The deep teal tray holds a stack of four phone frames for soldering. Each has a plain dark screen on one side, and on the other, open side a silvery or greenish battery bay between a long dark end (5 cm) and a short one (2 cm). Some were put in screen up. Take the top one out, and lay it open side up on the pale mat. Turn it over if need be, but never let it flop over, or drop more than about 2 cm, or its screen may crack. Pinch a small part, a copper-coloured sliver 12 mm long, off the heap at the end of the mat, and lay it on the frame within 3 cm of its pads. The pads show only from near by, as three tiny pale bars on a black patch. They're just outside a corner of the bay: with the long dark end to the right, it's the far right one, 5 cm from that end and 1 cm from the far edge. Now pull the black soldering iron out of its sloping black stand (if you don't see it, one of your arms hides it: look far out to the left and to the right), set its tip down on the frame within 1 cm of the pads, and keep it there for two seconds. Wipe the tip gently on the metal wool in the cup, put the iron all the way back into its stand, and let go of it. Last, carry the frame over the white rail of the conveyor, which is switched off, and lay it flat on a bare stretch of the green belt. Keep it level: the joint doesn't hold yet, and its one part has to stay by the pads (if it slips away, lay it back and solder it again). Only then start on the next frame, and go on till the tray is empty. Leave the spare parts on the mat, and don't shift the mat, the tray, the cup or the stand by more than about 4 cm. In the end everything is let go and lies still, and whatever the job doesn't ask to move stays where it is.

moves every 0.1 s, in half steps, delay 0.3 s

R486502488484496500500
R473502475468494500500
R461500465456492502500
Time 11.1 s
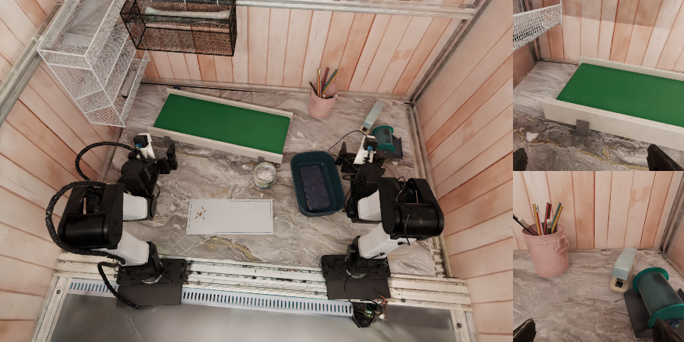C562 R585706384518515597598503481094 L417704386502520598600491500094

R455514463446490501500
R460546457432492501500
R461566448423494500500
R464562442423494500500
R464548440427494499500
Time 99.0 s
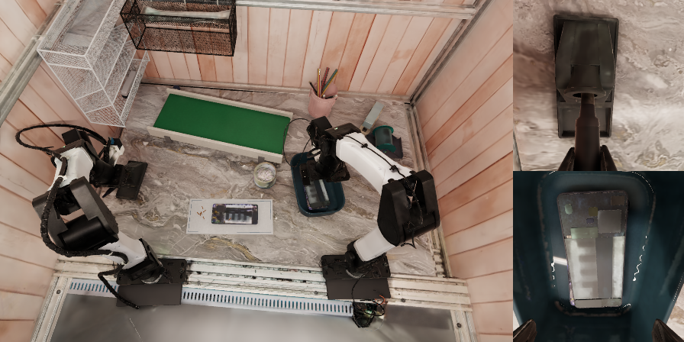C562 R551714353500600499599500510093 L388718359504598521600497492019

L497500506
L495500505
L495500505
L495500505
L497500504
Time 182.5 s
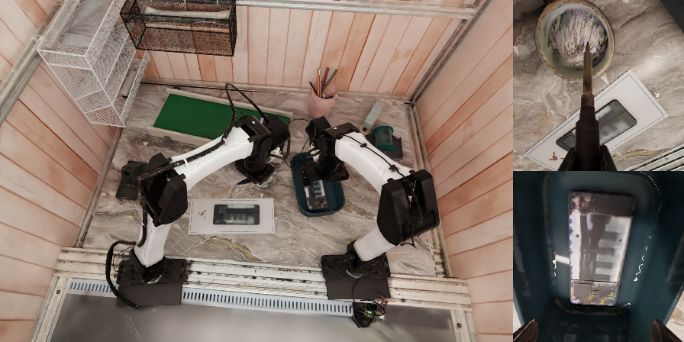C562 R551714353500600498599500514090 L498708355498600502575503434019

L476508519
L476510517502500502490
L476512515
L479512511505498505490
L482514504505498505490
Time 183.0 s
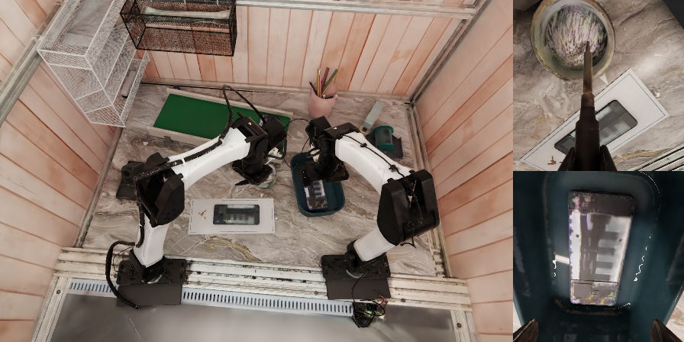C562 R551714353500600498599500514090 L497709355501600501574500433019

L486516502505498507490
L488516498505498507490
L488516498505498507490
L488516500505498507490
L486516502503498508490
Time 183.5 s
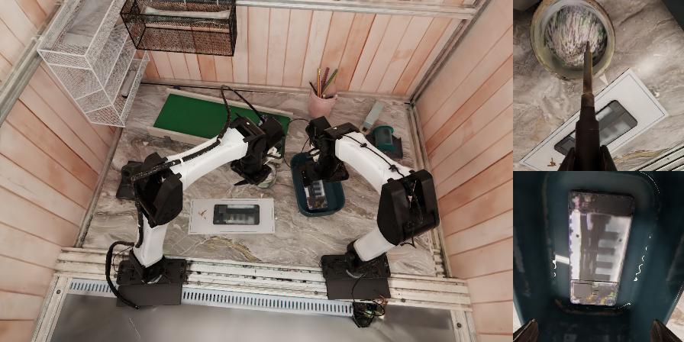C562 R551714353500600498599500514090 L497709355503600501574499433019

L486514502503500508490
L488514500503500508490
L488514500503500508490
L488514501503500508490
L486514502503498508490
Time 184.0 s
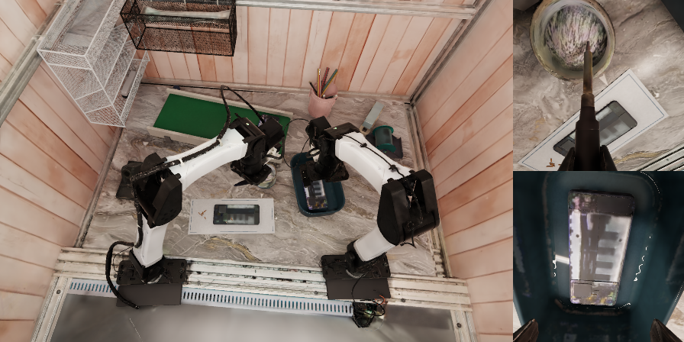C562 R551714353500600498599500514090 L497709355503600501575499433019

L488512500501498508490
L490512501499498506490
L490510501499498506490
L490510501499498506490
L490510501499498506490
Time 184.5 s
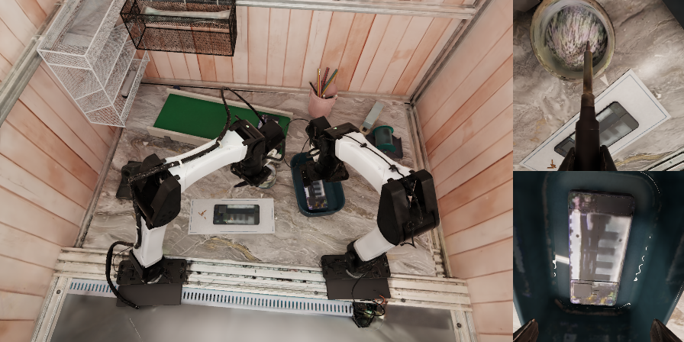C562 R551714353500600498599500514090 L497710355503600503574500433019

L490510501499498506490
L490510501499498506490
L490510501499498506490
L490510501499498506490
L490510501499498506490
L492508501499498506490
L492508501
L492508501
L492508501
L494506501
L492506503
L492506503
L494506503
L494506503
L494506503
L494506503
L494506503
L494504503
L494504503
L497476504504500500490
L499448506507500495490
L504414514511498493490
L506382519513498488490
L487392508512496482490
L470420488505496479490
L447444466501496480490
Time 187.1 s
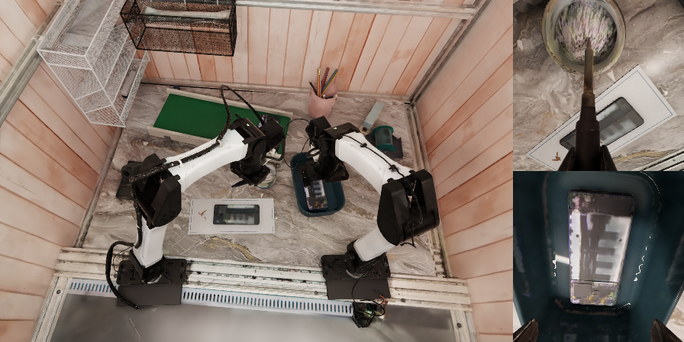C562 R551714353500600498599500514090 L494707356497600505575506435019

L445444465505496475490
L452442470508496469490
L459446477512496466490
L486452488512500466490
L487458490512502466490
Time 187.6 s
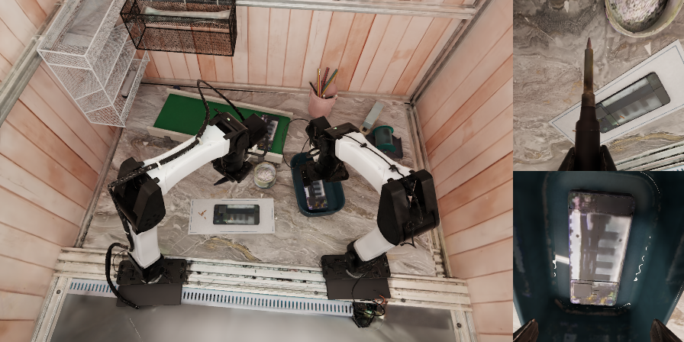C562 R551714353500600498599500514090 L478702354490599506580511442019

L482462488512504466490
L466464482512502468490
L486458488514506468490
L489458491516508468490
L483464492514508468490
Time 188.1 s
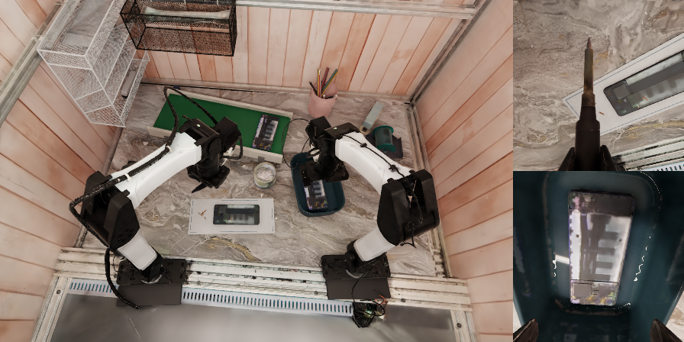C562 R551714353500600498599500514090 L462701350490599505586511450019

L464470486512506470490
L485466492514508470490
L487466494516510470490
L481470492516510470490
L464474488516508470490
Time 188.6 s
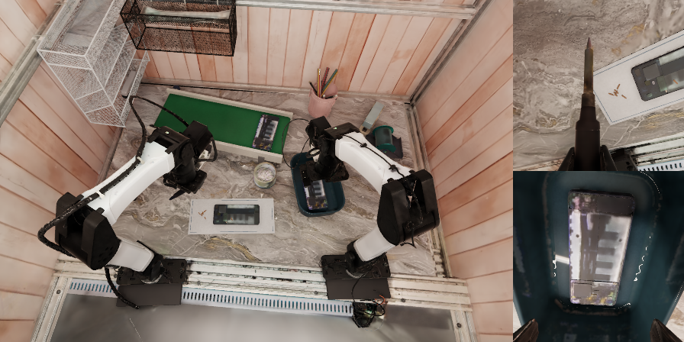C562 R551714353500600498599500514090 L447701346490599506590511457019

L487470496516512470490
L490470499518512469490
L484474498519512471490
L465478494519508471490
L488472501521512473490
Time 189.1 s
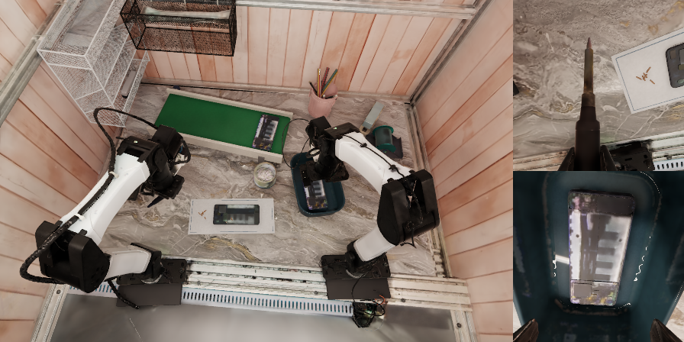C562 R551714353500600498599500514090 L433701342491599507592511463019

L489472505523514473490
L483476506523512473490
L464478503525508475490
L485474510525512477490
L488474514528516478490
